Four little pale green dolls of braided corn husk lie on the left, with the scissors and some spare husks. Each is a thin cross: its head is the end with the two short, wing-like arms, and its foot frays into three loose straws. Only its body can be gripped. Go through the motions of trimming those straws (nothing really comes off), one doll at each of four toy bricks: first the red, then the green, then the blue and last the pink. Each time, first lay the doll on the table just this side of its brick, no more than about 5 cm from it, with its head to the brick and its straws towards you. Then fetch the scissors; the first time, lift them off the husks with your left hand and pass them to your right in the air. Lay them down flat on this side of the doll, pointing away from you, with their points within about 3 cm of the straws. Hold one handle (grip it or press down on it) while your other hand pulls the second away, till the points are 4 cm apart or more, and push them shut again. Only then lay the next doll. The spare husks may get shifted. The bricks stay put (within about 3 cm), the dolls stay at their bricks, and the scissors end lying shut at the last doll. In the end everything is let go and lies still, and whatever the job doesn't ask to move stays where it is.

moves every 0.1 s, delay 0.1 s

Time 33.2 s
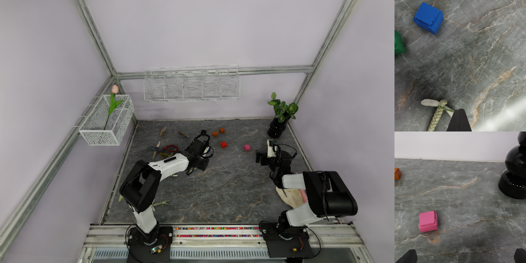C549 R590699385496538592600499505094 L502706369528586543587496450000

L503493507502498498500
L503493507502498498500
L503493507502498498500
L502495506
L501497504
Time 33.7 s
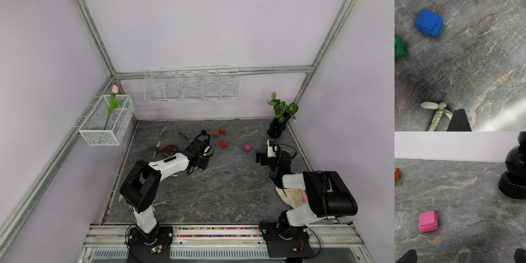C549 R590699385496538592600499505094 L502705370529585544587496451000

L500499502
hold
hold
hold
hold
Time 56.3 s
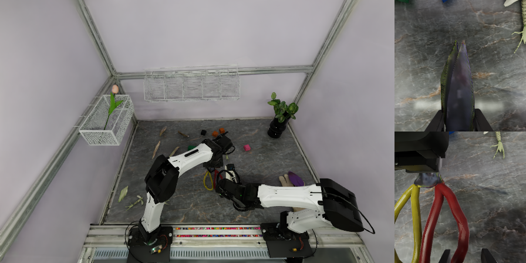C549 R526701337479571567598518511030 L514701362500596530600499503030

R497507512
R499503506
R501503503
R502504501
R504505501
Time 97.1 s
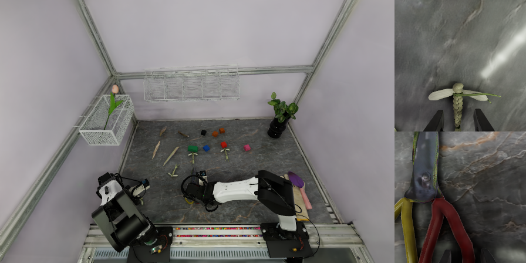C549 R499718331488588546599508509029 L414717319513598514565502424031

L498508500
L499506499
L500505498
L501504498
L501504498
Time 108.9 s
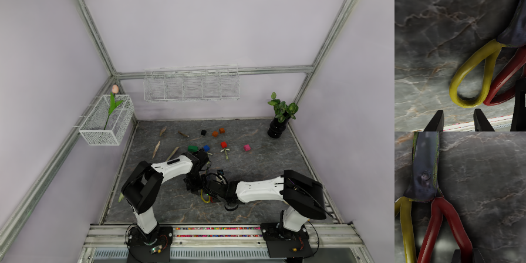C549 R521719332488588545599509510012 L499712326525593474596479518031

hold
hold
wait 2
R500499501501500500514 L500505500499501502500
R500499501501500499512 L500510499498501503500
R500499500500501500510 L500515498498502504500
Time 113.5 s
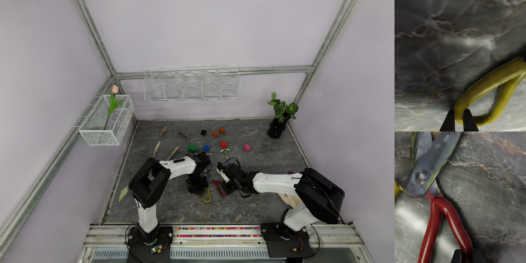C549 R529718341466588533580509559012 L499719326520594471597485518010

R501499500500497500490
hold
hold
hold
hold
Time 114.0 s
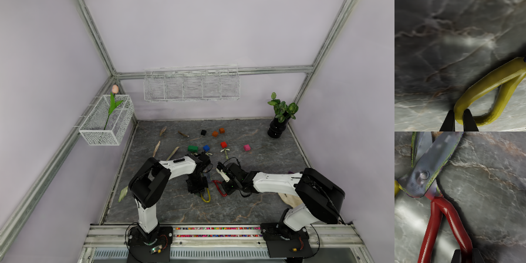C549 R529718341465588532578509561012 L499719326520594471597485517010

hold
R499499497500503501490
R498498496500505501490
R496497493500511501490
R494495491500517501490
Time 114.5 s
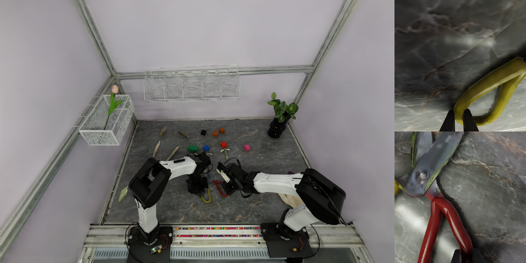C549 R529718341466588532579509561012 L499719326520594471597485517010

R492495489500522501490
R490495489500524501490
R489495490500525501490 L500500502
R487495492500526502490 L499500504
R485495493501527502490 L499500505
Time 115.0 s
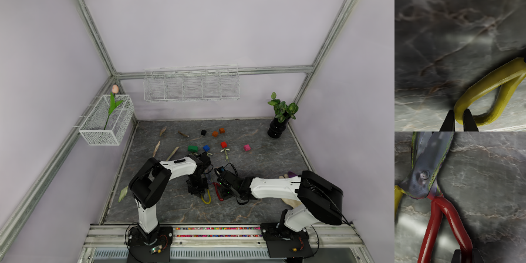C549 R527718335475589538590508542012 L499719324520593469598485516010

R484495494501527502490 L500500504
R484495495501527502490 L500500504
R484495496502527503490 L501500504
R486495498502523503490 L501500503
R488495500502520503490 L501500503
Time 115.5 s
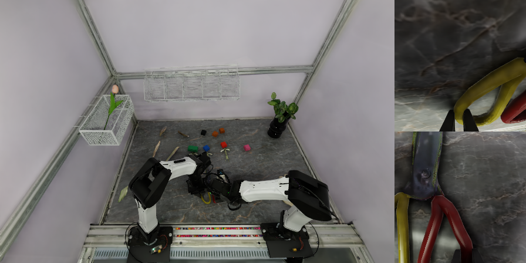C549 R522718331487589543598506516012 L499719324520593469597485516010

R491497502502514503490 L501500502
R493498503502510503490 L500500502
R494498504502508503519 L500500502501500500523
R493498504502508504519 L501500502501500500523
R493498504503507503516 L501500501500500500517
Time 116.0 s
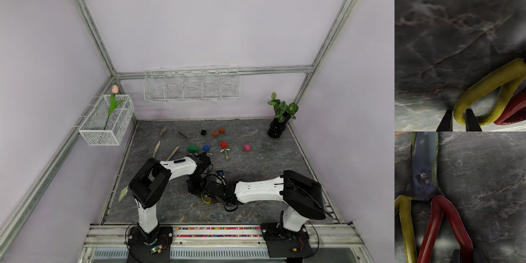C549 R521718330491589544600506507021 L499719325519593470598485516023

R493497504503505503500 L501499500
R493497504503504502500
R494496503503503502500
R497498503502498501500
R501501504501494500500
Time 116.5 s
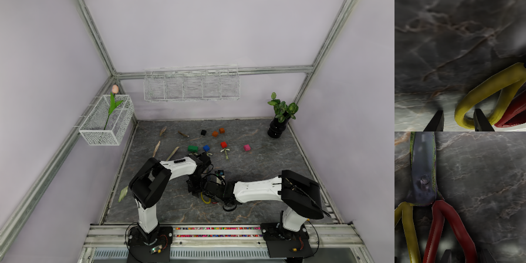C549 R520718331492589546600508502029 L499719325519594471598485516031

R503502503501494500500
R504502501500495500500
R504501501500497500500
R503500501
R503500501
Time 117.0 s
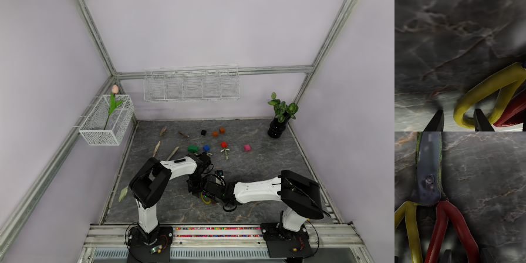C549 R520718331490588547599508506029 L499719325519594470598485516031

R504500501
R503499500
R501498500
R499498499
hold
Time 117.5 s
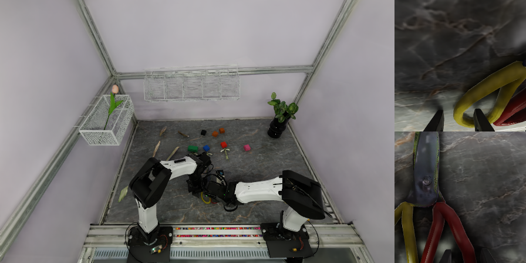C549 R520718332489588547599508507029 L499719325519593470598485516031

hold
hold
hold
hold
R499484501502500503500 L501484501503500496500
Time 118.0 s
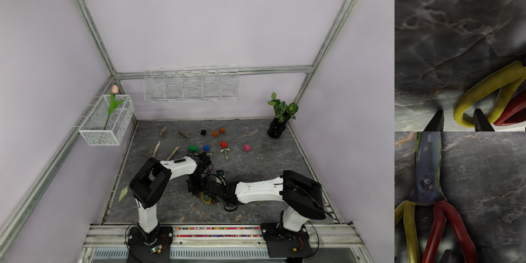C549 R520718332489588546599509507029 L499719325519593470598485516031

R498467502504500507500 L502468502506500493500
R497462502505500508500 L503462502507500492500
R498467502505500506500 L504462502507500492500
R511483502 L493474509507502496500
R522492502501500497500 L482483515508505499500
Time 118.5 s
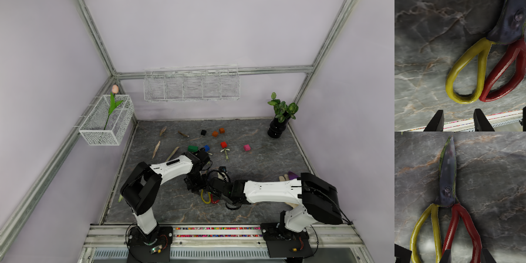C549 R519708332480584550598519508029 L500709326526593476596477515031

R544496502500500495500 L461485532513510503500
R562499503499501493500 L445484545519515505500
R575503501498500492500 L434487556524520509500
R578506500497498492500 L428492558525524512500
R575509498496496492500 L429503557523526515500
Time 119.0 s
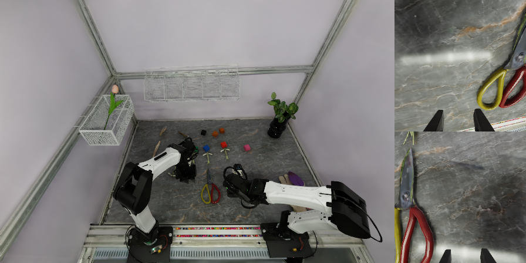C549 R540705334484585551599516504029 L483705342521597488598479504031

R570511497496495492500 L432512556522527517500
R551511495495493493500 L447518546517524515500
R536511494495492494500 L462520538513520513500
R516509493495491495500 L479513525510514509500
R504507494496492496500 L490506516507509506500
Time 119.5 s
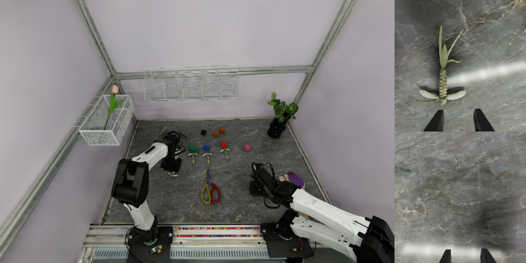C549 R566708335490586549599511501029 L461710358507600502597494478031

R498504495497494498500 L496502510506505503500
R498503497498496499500 L497502506504503502500
R499503497498497499500 L497502505503501502500
R499502498 L497502504503501502500
R499502498 L497502503
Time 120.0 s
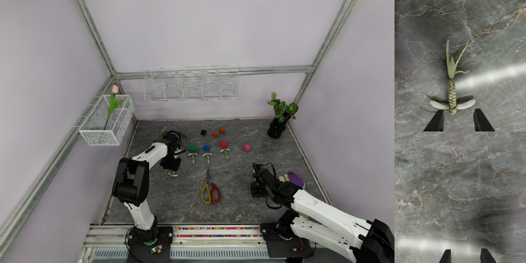C549 R566708334488587547599510507029 L460711360504600506596497472031

R499502499 L498502501
hold
hold
hold
hold
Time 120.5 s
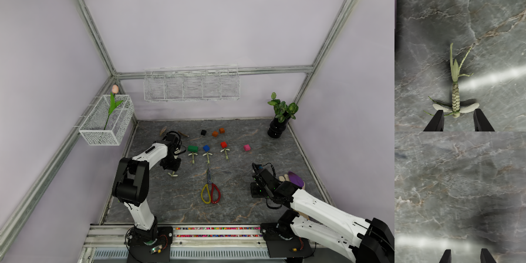C549 R566709333489588546599509507029 L459712361503600507596499471031

hold
L499506499498499500500
L497513500497499501500
L497519499495498501500
L497525498493498501500
L498523497494499501500
L499518498495499501500
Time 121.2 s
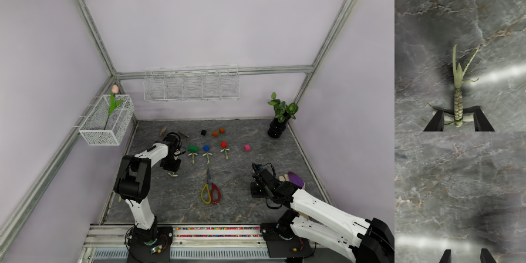C549 R566709333489588546599509507029 L458716361502600504596499472031

L500512499497499501500
L501510499
L501507499
L501506499
L501506498
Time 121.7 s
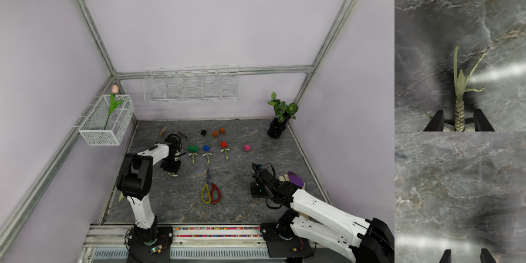C549 R566709333489588546599509507029 L458719361501600502596499473031

L501506498
L501506497
L501506497497500500500
L501504498
L501502498
hold
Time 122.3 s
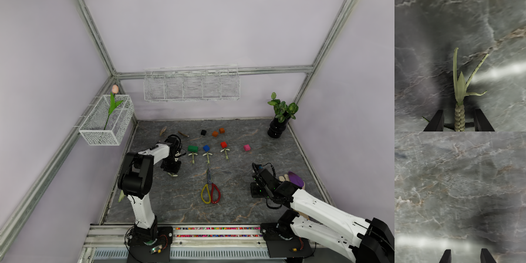C549 R566709333489588546599509507029 L458720361501600500596499473031

hold
L501500499499500500477
L501500499499500500477
L501500500499500500489
hold
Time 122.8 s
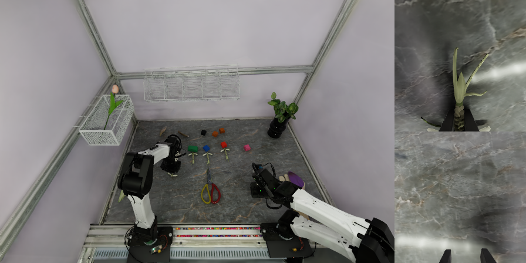C549 R566709333489588546599509507029 L457720361500600500596500473010

hold
hold
L500488501503500499500
L501477503506499498500
L501472503507500498500
L502469505509500498500
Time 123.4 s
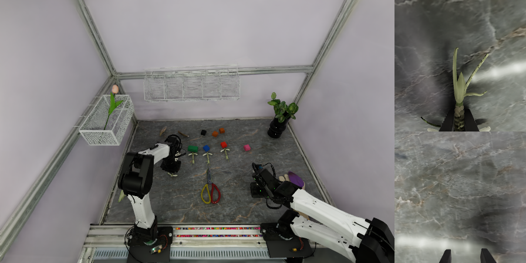C549 R566709333489588546599509507029 L457719360500600500596500473010

L512470503508509498500
L522472502506518499500
L543469499505538500500
L560464498505554501500
L570467495505566502500
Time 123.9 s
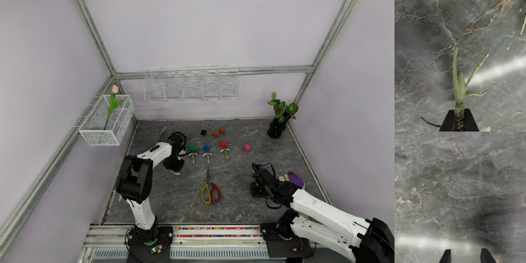C549 R566709333489588546599509507029 L466711360502600504588500453010

L571474492504572503500
L568487490502574505500
L566495489501576506500
L567500491502577505500
L568501492503578504500
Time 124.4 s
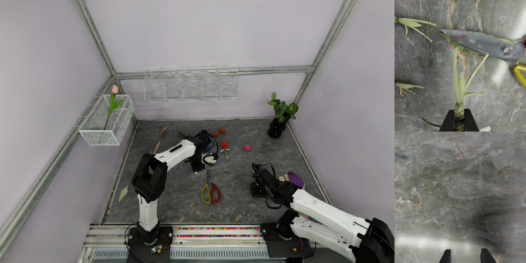C549 R566709333489588546599509507029 L496705357504600504518503402010

L568507492504577503500
L568513492504577503500
L555521493502566503500
L543526495501555504500
L521522497499537504500
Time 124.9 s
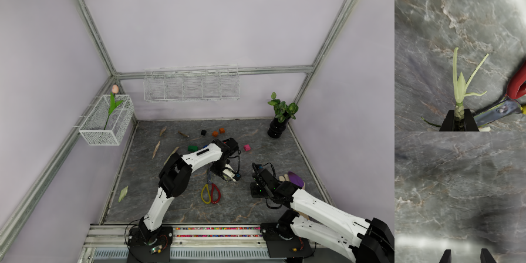C549 R566709333489588546599509507029 L525712354504600503434505425010

L508516500499522503500
L500508501499512502500
L500504502500507501500
L500502502500505500500
L500502502500503500500
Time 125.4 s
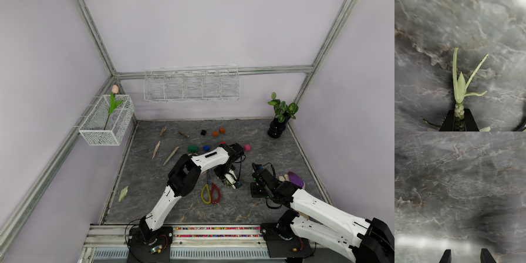C549 R566709333489588546599509507029 L529719352500600500418500443010

L501500502
L501499502
L501498502
L501498502
L501498502
L501498502
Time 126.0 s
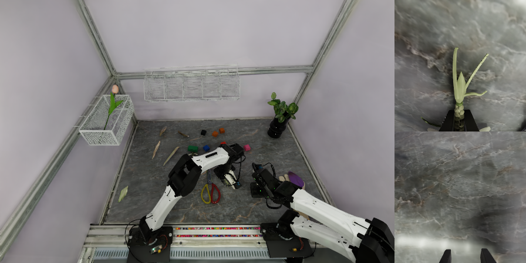C549 R566709333489588546599509507029 L529720352499600499417499444010

L501498502
L501498502
hold
hold
hold
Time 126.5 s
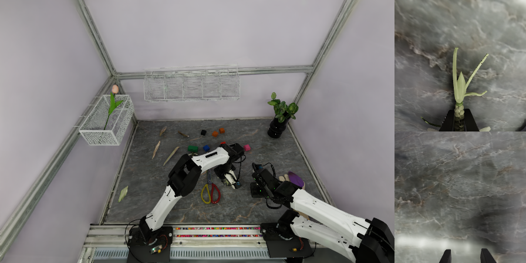C549 R566709333489588546599509507029 L529720353500600500416500445010

L499500501500500500522
L500500500500500500522
L500500500500500500513
hold
hold
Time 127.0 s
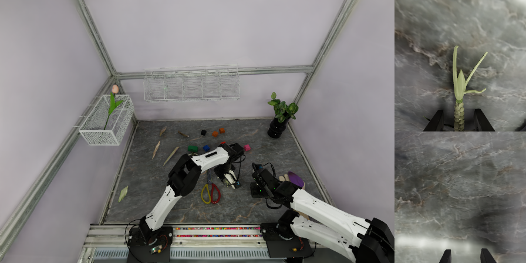C549 R566709333489588546599509507029 L529720353500600500416500445032

hold
L501482501502500497500
L503464502505500494500
L503457502506500493500
L503452502506500492500
L498459498503492493500
L492469494499484495500
L482474486494466495500
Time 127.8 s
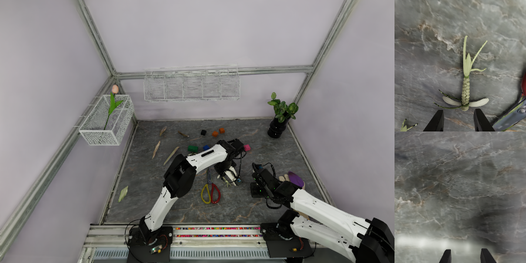C549 R566709333489588546599509507029 L530710354506600505418508444032

L472474479489451494500
L467475473486438494500
L468474473485431493500
R492496504499497499500 L470481472483427494500
R484491508498494497500 L471487471482426495500
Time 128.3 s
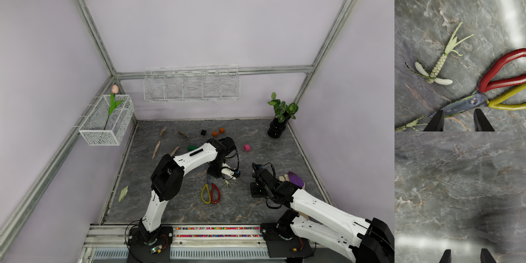C549 R566709333488588546599509507029 L518703347508600497465501406032

R465485518495487496500 L471492472481425496500
R451485524492480493500 L472494473481425497500
R439491528490474492500 L474494475481425498500
R433499528489470492500 L475495476480426499500
R435510524488469494500 L476497476479426500500
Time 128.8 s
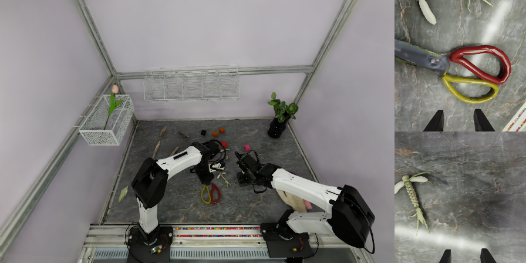C549 R549703345488592538597502524029 L503703337514598485551480416032

R440520520488470494500 L475499476478427501500
R456524510489475495500 L476502477479431502500
R469522502491479496500 L478505479479435503500
R484514494493486498500 L486506484483449503500
R493508491495491499500 L492507488487462502500
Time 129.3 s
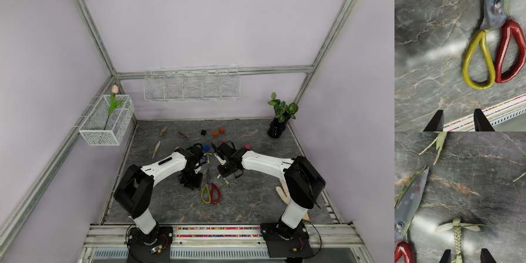C549 R529709357485596525587500550029 L492705328523594477596473488032

R497505490495494499500 L499503493493477500500
R498505490495496499500 L500499496497486499500
R498505490496496499500 L501496498499492499500
R499506490496497499500 L501496498500495499500
R500507491496497499500 L500496497500496499500
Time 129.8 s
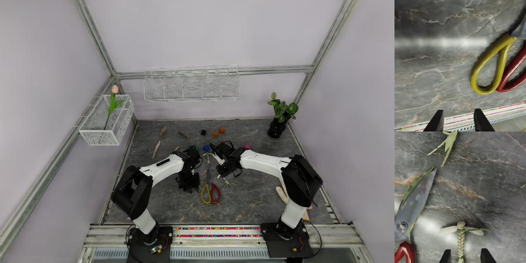C549 R528709356485596524584500554029 L491707327527593475596476513032

R501506493497499499500 L500496497501497499500
R502504496 L500497497
R502503497 L499499497
R502502498 L500501498
R502502499 L500501498
